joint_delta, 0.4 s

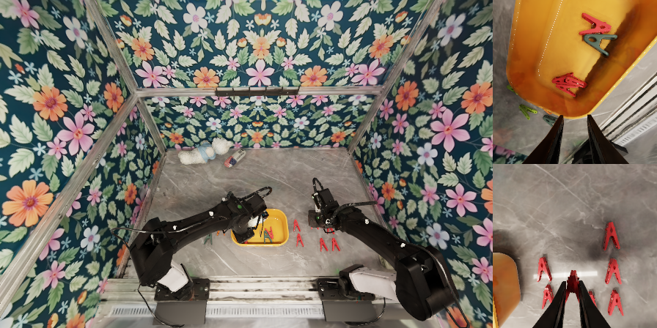R joints 20 72 39 -38 6 24, 249 -235 75, 35 1 -94, -7 -100 -4, 18. L joints -54 89 65 -60 -3 9, 181 82 111, 9 -2 -100, -88 -48 -7, 32. Camera -109 54 904, 63 1 -77, 0 -100 -1

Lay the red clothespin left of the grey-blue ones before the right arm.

R390561467570453353486 L394585595473473609499
